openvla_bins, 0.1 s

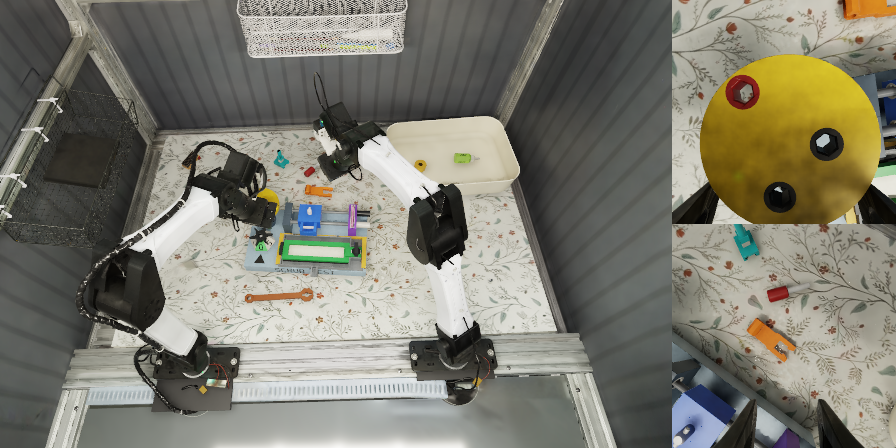R -7 -149 1017, -24 9 97, 84 -48 25, 43. L -210 -24 991, 10 16 98, 97 21 -14, 90. Camera 959, -3 -50 -86

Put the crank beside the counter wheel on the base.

128 129 129 128 128 128 118 128 128 128 128 129 128 136
